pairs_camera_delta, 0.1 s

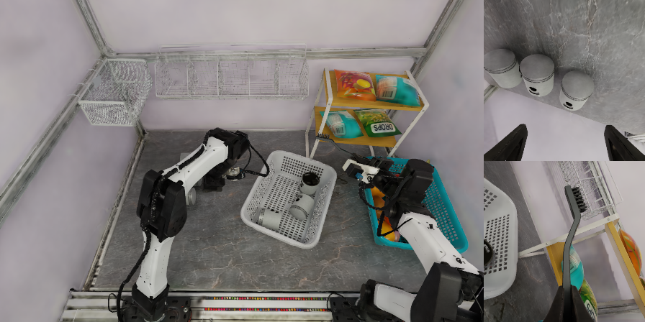R 353 -11 771, -41 -59 69, 36 -80 -47, 8. L -128 65 867, -46 40 79, 11 91 -40, 75. Camera 852, -2 -63 -78

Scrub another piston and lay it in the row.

R: position x=+9 y=-18 z=-10 rotation rx=+8.3 ry=+5.2 rz=-0.5 grip=-8 | L: position x=+39 y=-5 z=-15 rotation rx=+4.0 ry=+3.7 rz=-9.6 grip=-1
